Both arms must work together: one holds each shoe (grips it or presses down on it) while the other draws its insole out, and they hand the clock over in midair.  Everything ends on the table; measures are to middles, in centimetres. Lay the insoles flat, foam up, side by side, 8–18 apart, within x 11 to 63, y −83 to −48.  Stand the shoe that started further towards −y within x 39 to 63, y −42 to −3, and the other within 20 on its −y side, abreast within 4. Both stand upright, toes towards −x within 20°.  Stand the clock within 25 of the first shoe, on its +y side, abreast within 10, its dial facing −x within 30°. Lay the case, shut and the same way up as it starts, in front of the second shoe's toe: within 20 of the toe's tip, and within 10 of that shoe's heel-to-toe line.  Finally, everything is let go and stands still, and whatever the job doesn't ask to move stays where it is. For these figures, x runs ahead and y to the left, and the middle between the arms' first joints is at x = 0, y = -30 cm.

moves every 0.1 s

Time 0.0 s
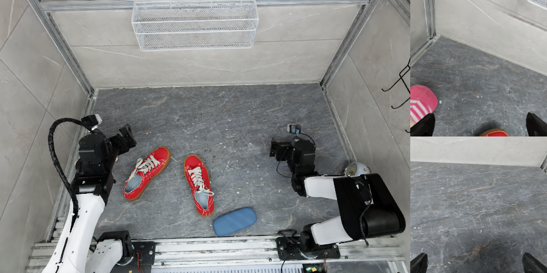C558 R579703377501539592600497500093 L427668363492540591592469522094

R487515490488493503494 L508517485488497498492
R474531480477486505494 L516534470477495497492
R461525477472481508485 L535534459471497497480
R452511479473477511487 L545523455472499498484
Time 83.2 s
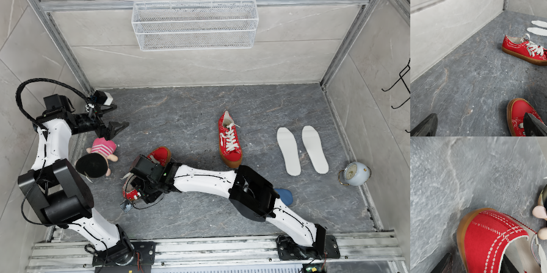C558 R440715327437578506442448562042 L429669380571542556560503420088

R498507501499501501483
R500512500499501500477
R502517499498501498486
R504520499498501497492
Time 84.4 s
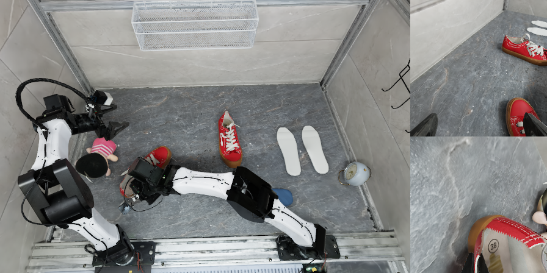C558 R439716326436576505442447562004 L429669380571542556560503420088

R508521500498501496500
R508521501498501496496
R508521500498501496496
R507521500498501496496
R508521501498501496496
R508521500498501496496
R508521500499501496496
R508521500498501496496
R508521500498501496496
R513516498498501495496
R518510496497501493496
R523498495497501493496
R528485493497501492496
R533472492497502492496
R535459492497503493496
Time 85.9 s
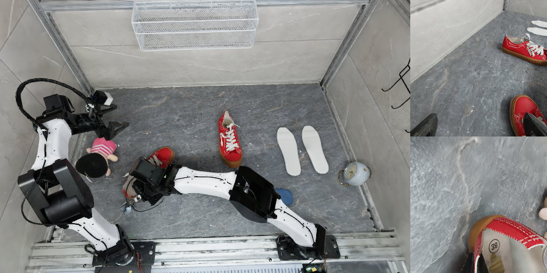C558 R443715324440580503440452564004 L429669380571542556560503420088

R534446498499507495496
R532435505501511498496
R538428514501521500496
R544424522502529501496
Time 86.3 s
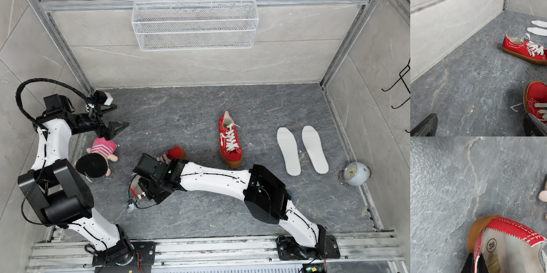C558 R452704323447584506444459572004 L429669380571542556560503420089

R554425531503538502496
R562429538503543502496
R568441543503546501496
R572452546502547500497
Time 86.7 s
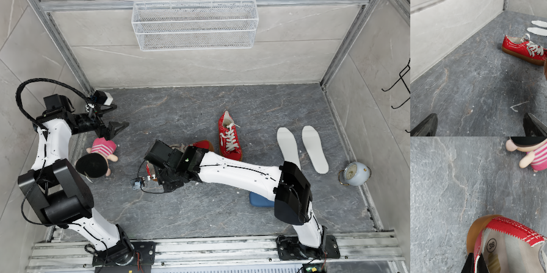C558 R467688333454585525475460588004 L429669380571542556560503420089

R573463549502546500496
R575470550502545499496
R575473550503543500496
R575473550504542500497
